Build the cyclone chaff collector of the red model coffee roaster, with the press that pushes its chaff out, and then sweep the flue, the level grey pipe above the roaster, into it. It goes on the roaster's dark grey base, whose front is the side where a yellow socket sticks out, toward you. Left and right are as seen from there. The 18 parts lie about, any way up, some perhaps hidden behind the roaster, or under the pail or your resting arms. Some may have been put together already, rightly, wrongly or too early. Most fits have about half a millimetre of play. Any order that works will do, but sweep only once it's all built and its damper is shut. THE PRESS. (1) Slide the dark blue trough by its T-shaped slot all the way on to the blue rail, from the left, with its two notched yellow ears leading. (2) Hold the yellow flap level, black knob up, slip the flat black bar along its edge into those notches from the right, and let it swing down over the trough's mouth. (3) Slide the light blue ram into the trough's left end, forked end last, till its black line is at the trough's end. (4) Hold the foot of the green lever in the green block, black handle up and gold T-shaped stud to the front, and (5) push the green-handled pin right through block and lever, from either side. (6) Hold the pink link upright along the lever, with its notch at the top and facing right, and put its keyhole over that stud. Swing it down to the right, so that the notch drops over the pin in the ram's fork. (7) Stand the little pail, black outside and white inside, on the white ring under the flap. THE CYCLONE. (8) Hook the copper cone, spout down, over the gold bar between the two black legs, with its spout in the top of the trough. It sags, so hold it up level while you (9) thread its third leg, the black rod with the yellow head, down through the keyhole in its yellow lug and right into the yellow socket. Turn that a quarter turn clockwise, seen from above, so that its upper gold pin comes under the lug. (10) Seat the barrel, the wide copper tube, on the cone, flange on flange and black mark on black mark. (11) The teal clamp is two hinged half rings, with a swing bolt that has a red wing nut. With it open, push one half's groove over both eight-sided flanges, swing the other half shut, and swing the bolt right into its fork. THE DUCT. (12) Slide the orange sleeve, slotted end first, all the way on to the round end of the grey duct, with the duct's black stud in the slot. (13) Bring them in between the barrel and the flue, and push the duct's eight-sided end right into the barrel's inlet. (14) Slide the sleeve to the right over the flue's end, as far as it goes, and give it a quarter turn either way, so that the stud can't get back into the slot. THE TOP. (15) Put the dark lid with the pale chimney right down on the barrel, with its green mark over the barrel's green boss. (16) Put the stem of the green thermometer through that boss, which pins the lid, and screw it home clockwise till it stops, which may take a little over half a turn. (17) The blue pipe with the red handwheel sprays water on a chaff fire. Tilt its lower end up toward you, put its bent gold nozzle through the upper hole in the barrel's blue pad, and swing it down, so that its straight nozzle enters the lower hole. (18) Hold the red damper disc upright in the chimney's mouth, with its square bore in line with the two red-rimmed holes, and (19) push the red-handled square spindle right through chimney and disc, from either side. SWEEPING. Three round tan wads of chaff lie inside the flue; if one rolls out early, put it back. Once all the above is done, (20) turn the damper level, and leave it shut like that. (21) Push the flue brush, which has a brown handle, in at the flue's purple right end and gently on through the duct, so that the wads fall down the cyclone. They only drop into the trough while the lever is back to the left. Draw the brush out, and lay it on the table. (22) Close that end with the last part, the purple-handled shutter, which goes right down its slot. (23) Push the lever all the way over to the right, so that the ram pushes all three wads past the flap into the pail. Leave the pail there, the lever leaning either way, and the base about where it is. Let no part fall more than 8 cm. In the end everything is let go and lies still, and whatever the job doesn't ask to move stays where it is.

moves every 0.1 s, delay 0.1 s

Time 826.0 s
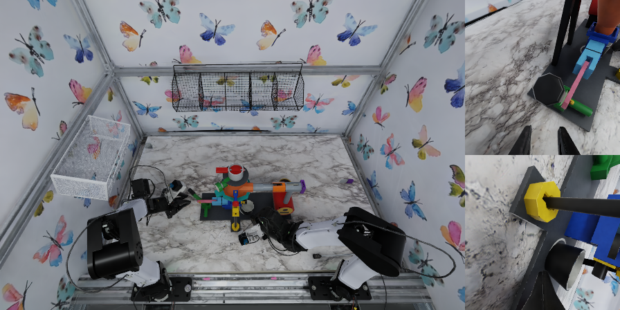C551 R518715341455567559461426555000 L453701355574550545552499415028

R496499507
R495496510
R494495512
R492493512
R492493510
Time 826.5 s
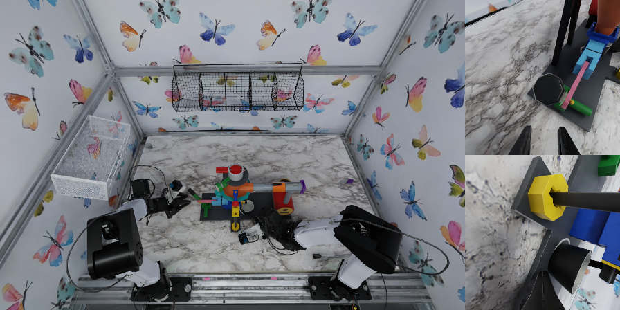C551 R519716342457568559460427555000 L453701355574550545552499415028

R493494509
R493494509
R492494509
R492494508
R493494507
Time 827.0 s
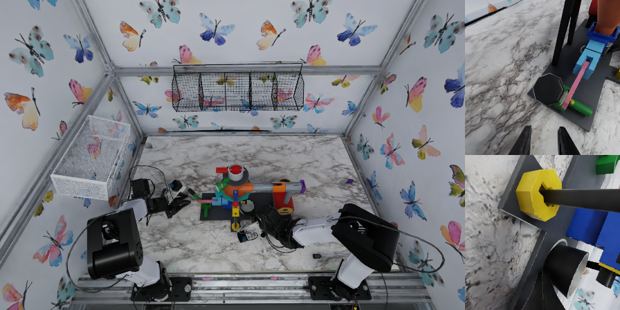C551 R518716344457568559460427555000 L453701355574550545552499415028

R494494506
R495495506
R495495506
R495495506
R495495504
R497497501
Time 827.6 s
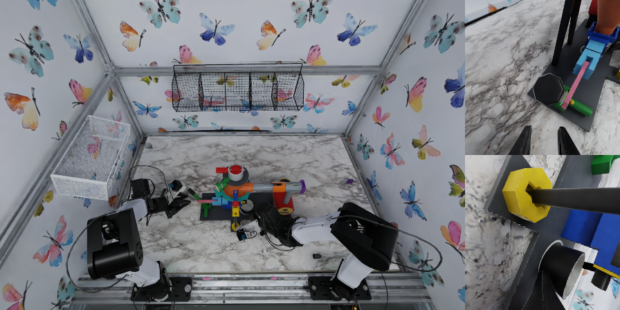C551 R517715346456567559461426555000 L453701355574550545552499415029

hold
hold
hold
hold
R508502491499500497500
R515503482498500495500
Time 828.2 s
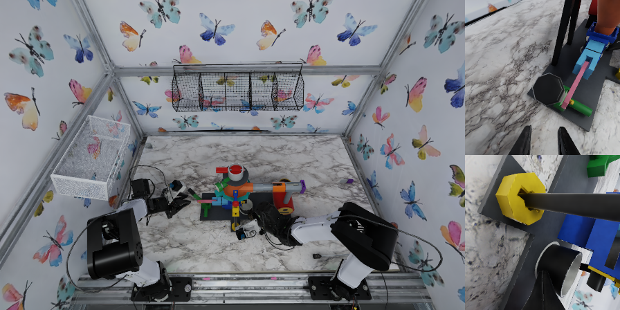C551 R516715346455567559461426555000 L453701355574550545552499415029

R519500478495502495500
R522497476494504495500
R523495478492506496500
R526497478490508496500
R533494478488511495500
